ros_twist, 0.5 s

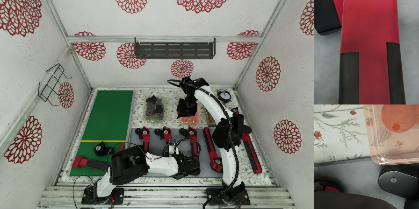R 398 -114 155, 4 14 -99, -22 -96 -15, 56. L 216 -39 35, 78 10 -61, 11 -99 -1, 36. Camera -133 32 892, 63 1 -77, 0 -100 -1

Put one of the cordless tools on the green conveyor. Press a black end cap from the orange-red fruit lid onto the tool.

right_twist: {linear: {x: -0.072, y: 0.091, z: -0.029}, angular: {x: -0.11, y: -0.03, z: -0.02}}
right_gripper: {position: 0.015}
left_twist: {linear: {x: 0.000, y: 0.000, z: 0.000}, angular: {x: 0.00, y: 0.00, z: 0.00}}
left_gripper: {position: 0.000}
